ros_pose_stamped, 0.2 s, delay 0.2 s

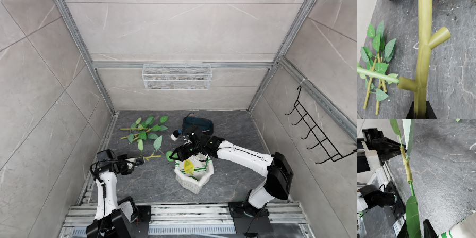R 219 85 207, 0 80 -60, 60 -48 -64, 16. L 243 299 131, 60 -45 -66, -79 -23 -57, 9. Camera -127 77 902, 65 -3 -76, -4 -100 1
right_pose: {position: {x: 0.2188, y: 0.0854, z: 0.2066}, orientation: {x: -0.849, y: -0.285, z: -0.140, w: 0.422}}
right_gripper: {position: 0.0163}
left_pose: {position: {x: 0.2429, y: 0.2987, z: 0.1315}, orientation: {x: -0.668, y: 0.618, z: -0.412, w: 0.043}}
left_gripper: {position: 0.0086}

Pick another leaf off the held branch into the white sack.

right_pose: {position: {x: 0.2192, y: 0.0885, z: 0.2127}, orientation: {x: -0.846, y: -0.291, z: -0.144, w: 0.423}}
right_gripper: {position: 0.0000}
left_pose: {position: {x: 0.2434, y: 0.2994, z: 0.1315}, orientation: {x: -0.668, y: 0.618, z: -0.411, w: 0.045}}
left_gripper: {position: 0.0000}
